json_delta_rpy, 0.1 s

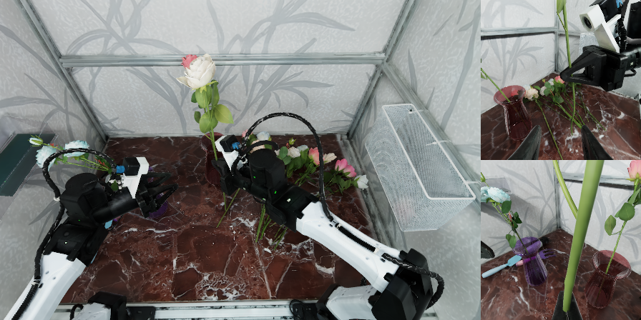R 319 11 338, 64 74 -21, 75 -66 -3, 1. L 259 126 339, 54 -84 -10, -84 -55 5, 41. Camera -114 -51 882, 63 -1 -78, -2 -100 0

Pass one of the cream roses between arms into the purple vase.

{"right": {"position": {"x": -0.3, "y": 0.4, "z": 0.8}, "grip": 0.00}, "left": {"position": {"x": 0.8, "y": -0.1, "z": 0.7}, "rotation": {"roll": 0.0, "pitch": 0.0, "yaw": -0.4}, "grip": 0.45}}
